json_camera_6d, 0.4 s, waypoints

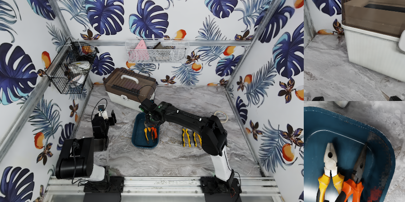R 8 124 891, -9 28 96, 98 -16 14, 40. L -280 70 904, -9 -61 79, 100 -7 6, 63. Camera 882, 1 -63 -78
{"right": {"position": [0.008, 0.124, 0.891], "rotation": [-0.190, -0.948, 0.256, 0.977, -0.157, 0.142], "gripper": 0.040}, "left": {"position": [-0.280, 0.070, 0.904], "rotation": [-0.019, -0.791, -0.612, 0.996, -0.072, 0.061], "gripper": 0.063}}

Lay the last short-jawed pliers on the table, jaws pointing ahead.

{"right": {"position": [-0.034, 0.146, 0.927], "rotation": [-0.217, -0.944, 0.250, 0.976, -0.206, 0.070], "gripper": 0.040}, "left": {"position": [-0.280, 0.070, 0.904], "rotation": [-0.020, -0.791, -0.611, 0.996, -0.072, 0.061], "gripper": 0.064}}
